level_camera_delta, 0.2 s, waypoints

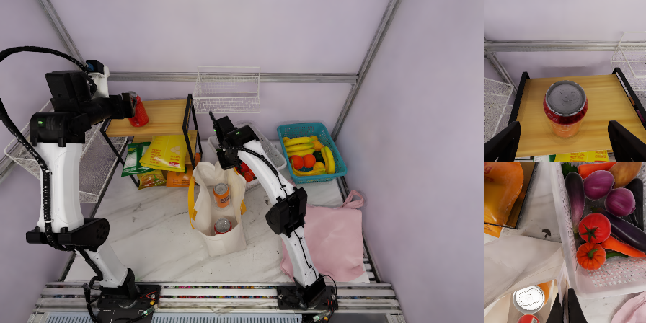R -42 675 533, -12 92 36, 93 -2 38, 3. L -373 404 561, 1 41 91, 100 0 -2, 83. Camera 883, 0 78 63, 100 -1 0

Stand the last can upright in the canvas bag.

R500500500500500500497 L500510507497500500501
